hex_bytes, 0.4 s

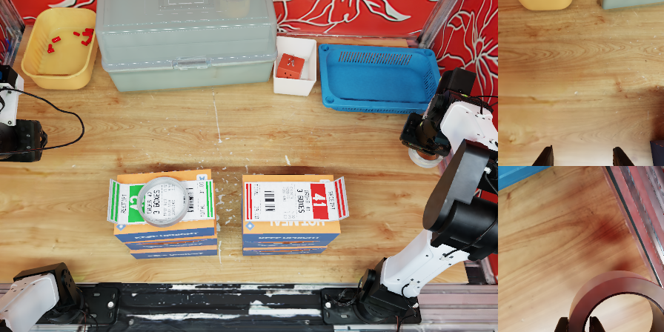R 423 780 479, 16 94 29, 90 -1 -44, 12. L -358 618 371, -1 83 55, 100 1 0, 40. Camera 852, 4 88 47, 100 -5 0

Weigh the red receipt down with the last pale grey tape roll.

80B8117F880981B818FFF8008008008008008008FD
